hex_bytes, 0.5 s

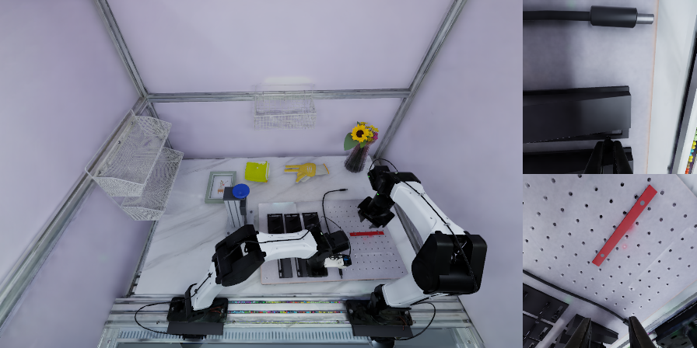R 375 731 377, -1 100 -1, 63 0 -78, 29. L 180 836 248, 15 99 -1, -2 -1 -100, 8. Camera 879, -2 76 65, 100 3 0

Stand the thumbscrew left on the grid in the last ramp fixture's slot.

7FD803800800800800AEC7F881084A8017F180CFFF
